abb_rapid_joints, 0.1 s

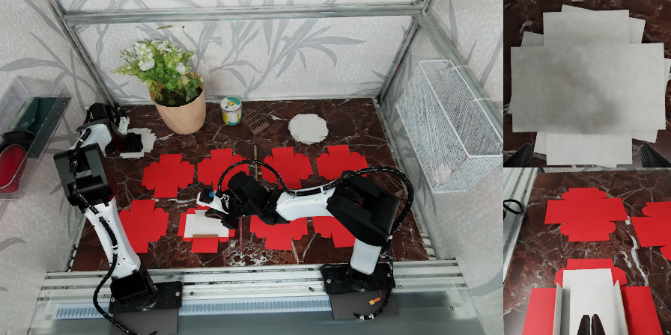R joints 56 102 50 17 -21 -13, 204 115 101, 12 84 -53, 99 -14 0, 1. L joints 15 132 103 -35 6 14, 530 424 40, 42 0 -91, -1 -100 -1, 80. Camera -154 3 903, 54 -3 -84, -8 -100 -2
T_ROB_R: MoveAbsJ [55.8,101.8,50.3,17.2,-21.4,-13.4], vmax, fine, tool0;
T_ROB_R: g_MoveTo 1.4;
T_ROB_L: MoveAbsJ [14.9,132.2,103.3,-35.4,6.1,14.3], vmax, fine, tool0;
T_ROB_L: g_MoveTo 79.6;

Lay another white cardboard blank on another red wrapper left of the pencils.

T_ROB_R: g_MoveTo 0.8;
T_ROB_L: MoveAbsJ [14.8,133.2,103.5,-36.0,5.7,14.3], vmax, fine, tool0;
T_ROB_L: g_MoveTo 85.3;
